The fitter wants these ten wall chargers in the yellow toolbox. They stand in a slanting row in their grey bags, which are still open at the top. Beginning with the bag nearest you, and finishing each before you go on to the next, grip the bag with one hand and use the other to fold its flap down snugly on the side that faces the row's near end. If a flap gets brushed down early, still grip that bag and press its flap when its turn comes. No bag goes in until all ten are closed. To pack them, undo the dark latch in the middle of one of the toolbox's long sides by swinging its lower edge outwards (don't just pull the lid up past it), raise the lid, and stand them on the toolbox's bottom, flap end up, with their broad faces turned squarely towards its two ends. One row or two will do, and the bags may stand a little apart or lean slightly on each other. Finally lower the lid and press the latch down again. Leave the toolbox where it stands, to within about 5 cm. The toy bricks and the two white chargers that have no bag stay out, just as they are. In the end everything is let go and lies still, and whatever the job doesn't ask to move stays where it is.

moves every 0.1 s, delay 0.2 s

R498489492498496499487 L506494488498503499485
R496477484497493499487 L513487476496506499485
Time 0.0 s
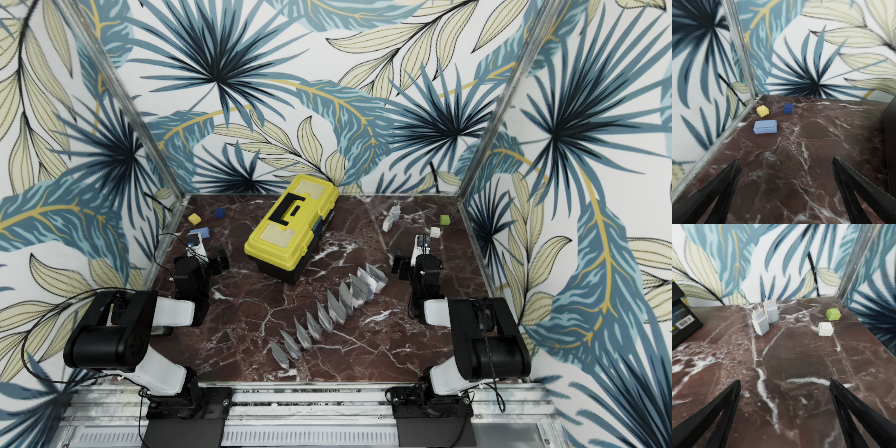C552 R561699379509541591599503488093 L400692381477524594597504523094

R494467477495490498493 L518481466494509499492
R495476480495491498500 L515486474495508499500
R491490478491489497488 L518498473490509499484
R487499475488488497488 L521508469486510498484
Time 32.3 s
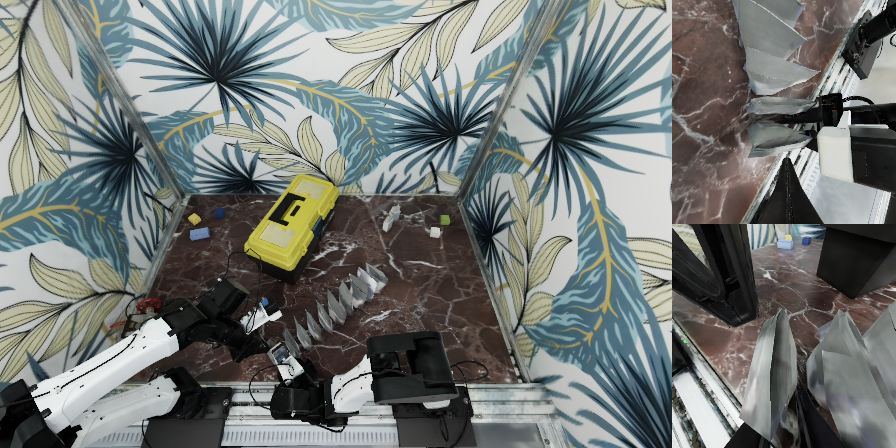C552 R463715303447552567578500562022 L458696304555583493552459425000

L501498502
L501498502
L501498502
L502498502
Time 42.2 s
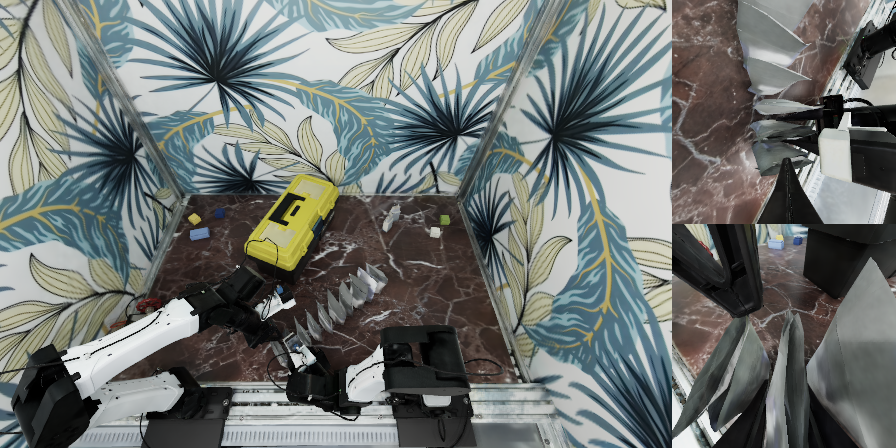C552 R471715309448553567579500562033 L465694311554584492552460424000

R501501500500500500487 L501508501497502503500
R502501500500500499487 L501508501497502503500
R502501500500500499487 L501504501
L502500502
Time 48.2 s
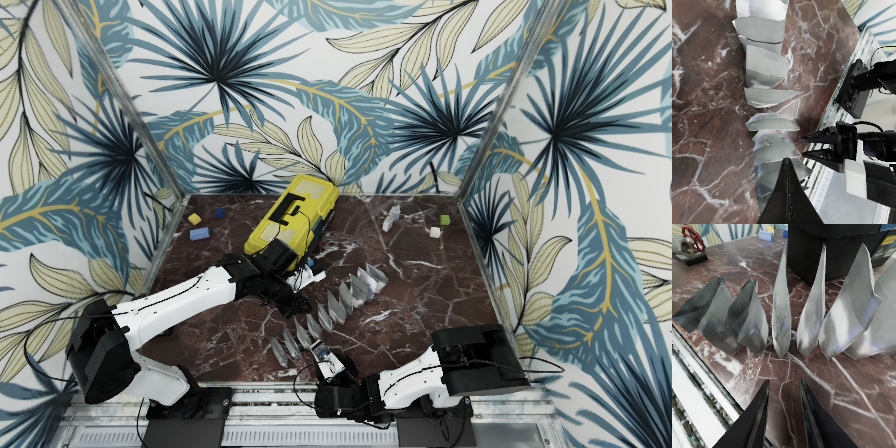C552 R491714305452556568579494561032 L484686326557582495551460423000

R481490502499499509500 L495508496497499503500
R480492503499499508500 L495508496497499503500
R480494503499499507500 L494508496497499503500
R479493503500499507500 L494507496497499502500
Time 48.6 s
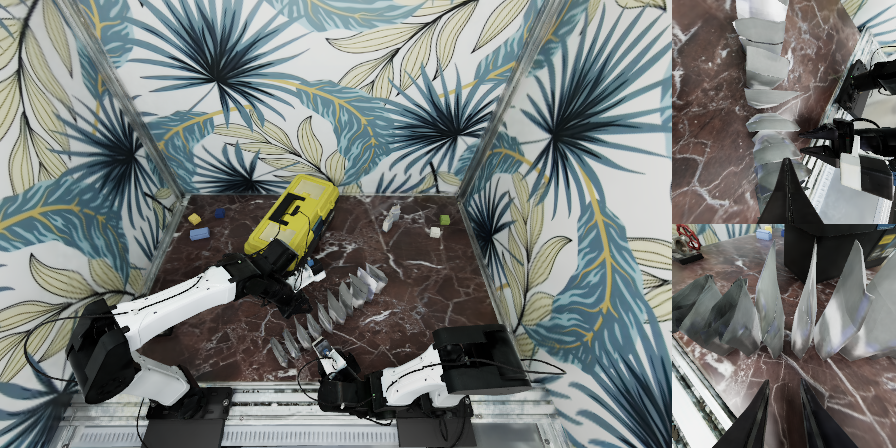C552 R490714306451555568579495561032 L484686326557582495551460423000

R479491501500499508500 L495507496497499502500
R479489500500499509500 L496505497
R480487500500499509500 L497502498
R481486500500500509500 L498501499
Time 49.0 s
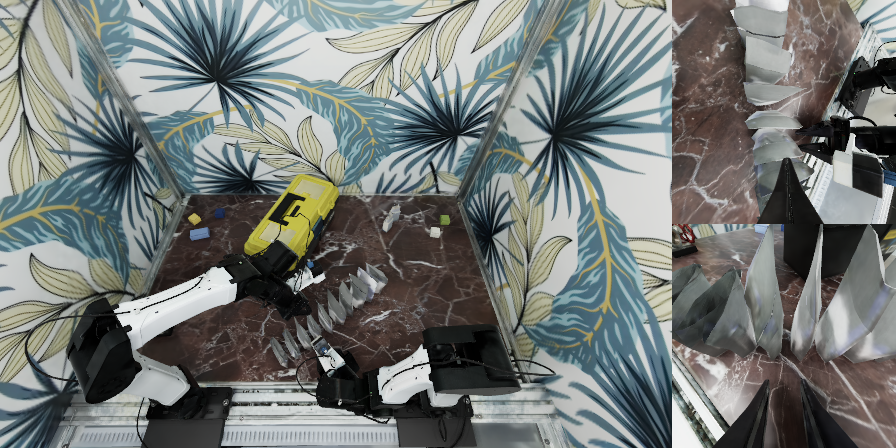C552 R490716308452556567579493561032 L484688326556583494551460424000

R482487500499500509500 L498501499
R483487499499500508500
R486489499499500507500
R491493500500500505500
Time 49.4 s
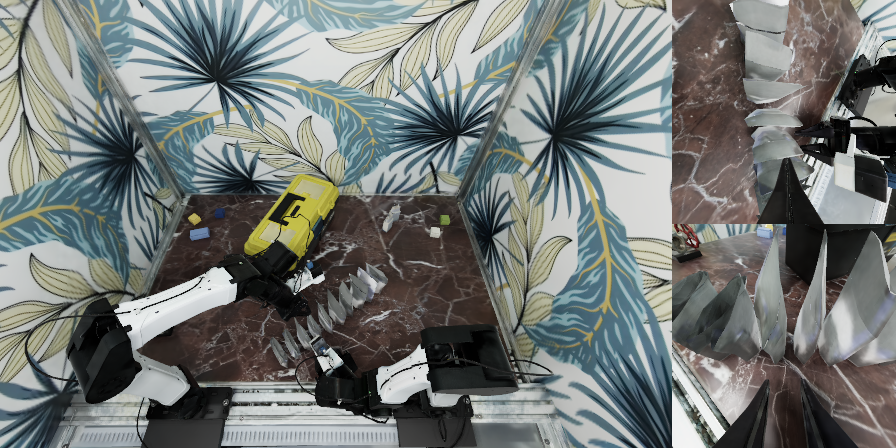C552 R488715308451555567579495562032 L483688325555583493551460424000

R495497500
R498499500
hold
hold
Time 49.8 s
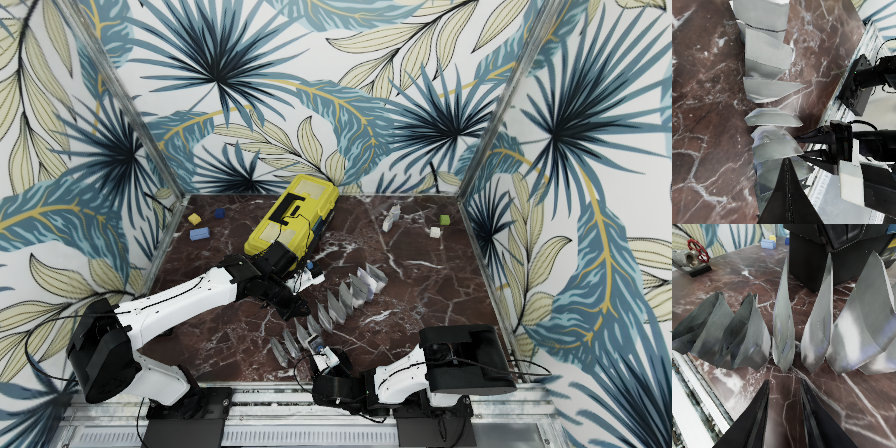C552 R485713308448553567579499562032 L483689325555583493552460424000

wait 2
R496502506 L500501499
R492504510 L499503498500501501500
R489505512 L499503498
R488504508 L499502500
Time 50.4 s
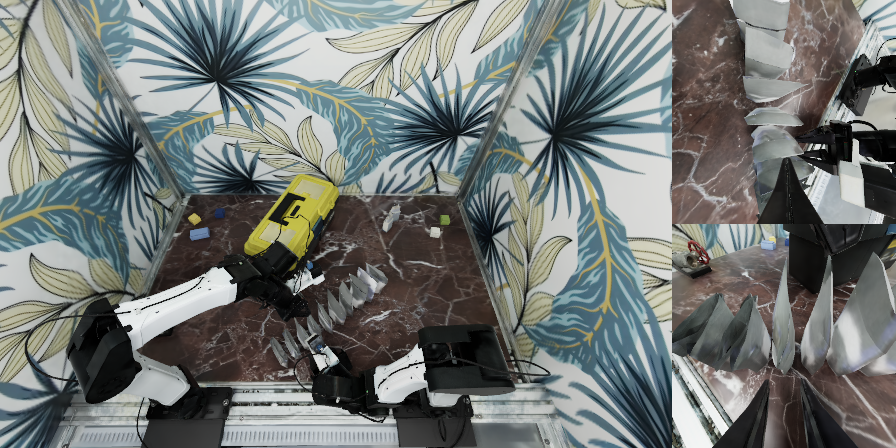C552 R484713310449553568579499561032 L483689325554584493552460425000

R488501506 L498503500500501500500
R489501505 L499502500
R490501505 L499502500500501500500
R491502505 L500501499
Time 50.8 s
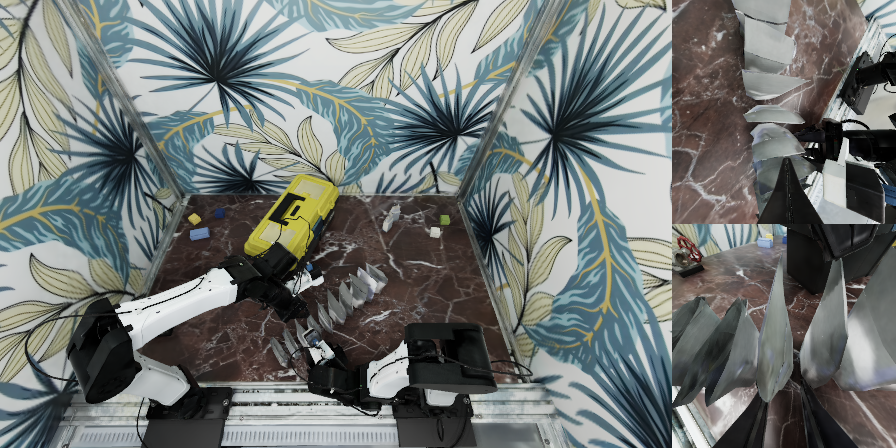C552 R482715312449553568580499561032 L482690324554584492552459425000

R492501505 L500502499
R493501504
R495501501
R497501499 L501499501
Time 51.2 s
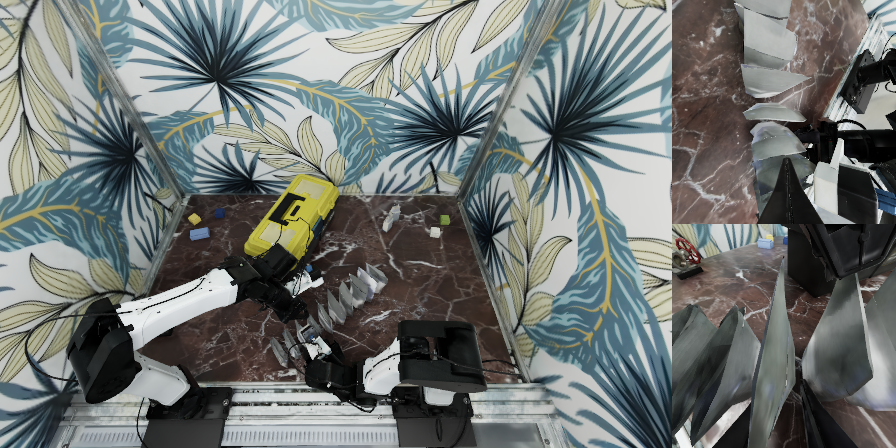C552 R480715315449552568579499561032 L482691324553584491553459425000

R498501499 L501499501
R498501499 L502499501
L502498501
L502498501
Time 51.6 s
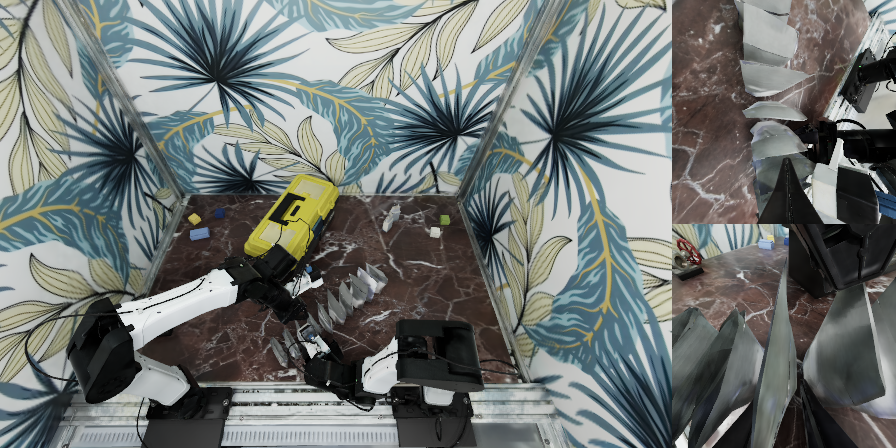C552 R479715315448552568579499561032 L482691323553584491553459425000

L501498501
L501498501
hold
R500500500500500500475 L499502500499501501500
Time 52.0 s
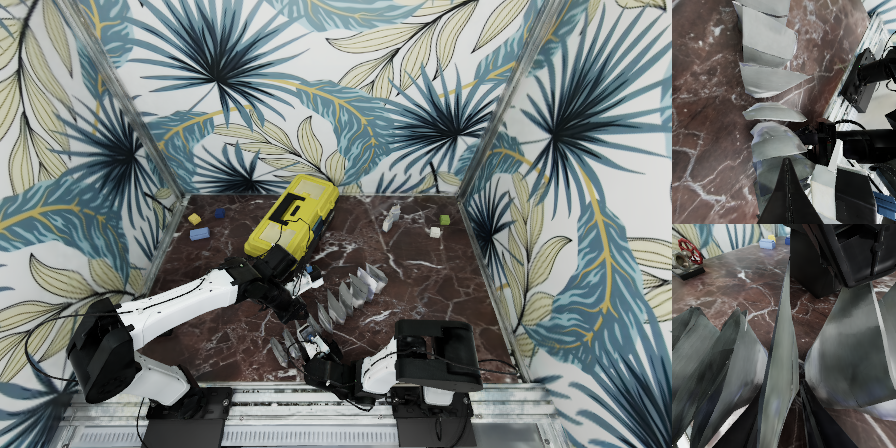C552 R479715315448552567579500562032 L482691324553584492552460425000

R500500500500500500475 L498504499
R500500500500500500487 L497506498498501502500
R500500500500500500488 L497506498
R500500500500500500488 L497506498
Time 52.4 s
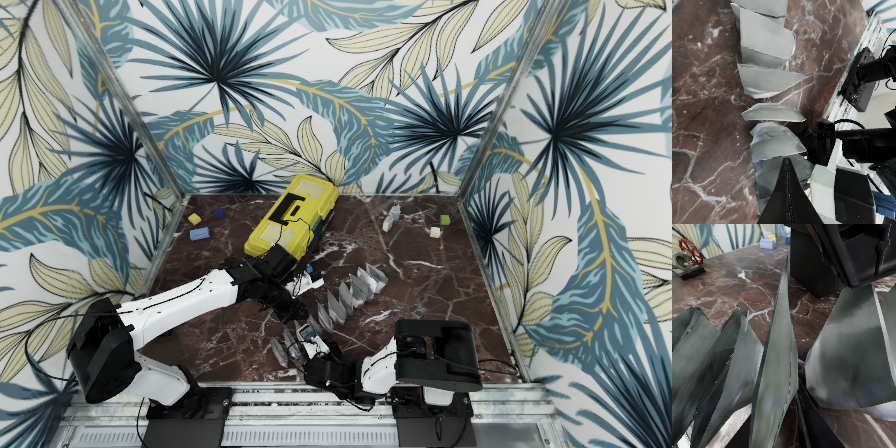C552 R479715315448552567579500562021 L482691324554584491551460424000

L497506499
L497506499
L497505499
L498503498
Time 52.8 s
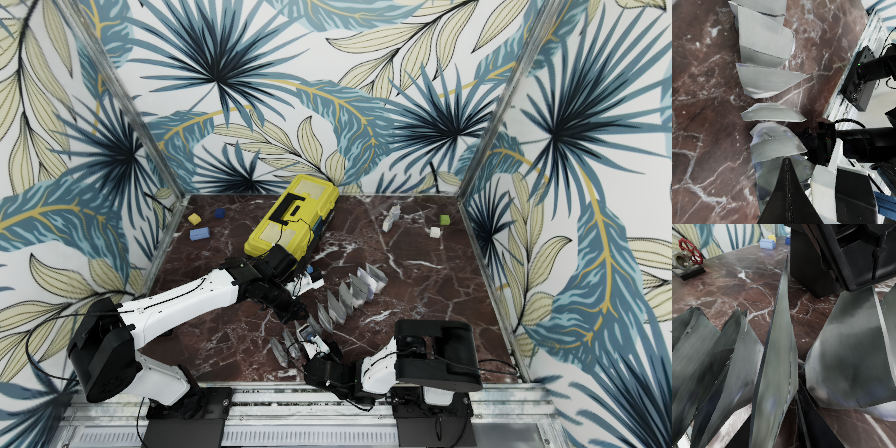C552 R479715315448552567579500562021 L482692324553584491550460424000

L498501498
hold
hold
hold
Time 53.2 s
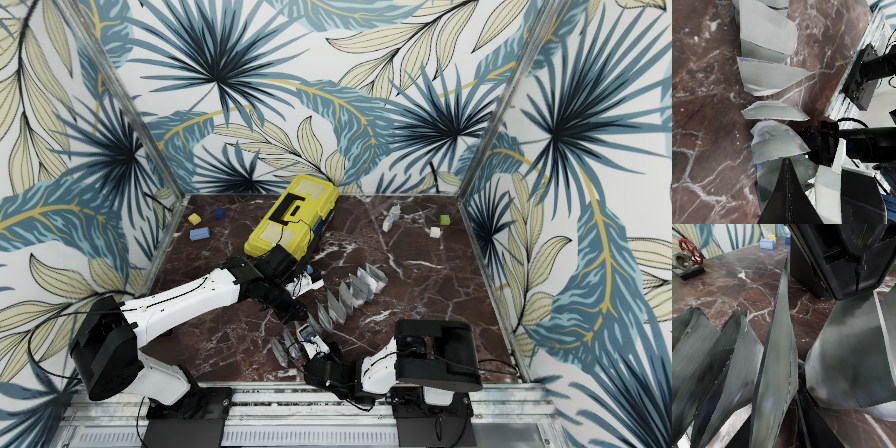C552 R479715315448552567579500562021 L481692323552585490551459424000

L497504497499501501500
L494509494
L490510490499501502500
L488507489
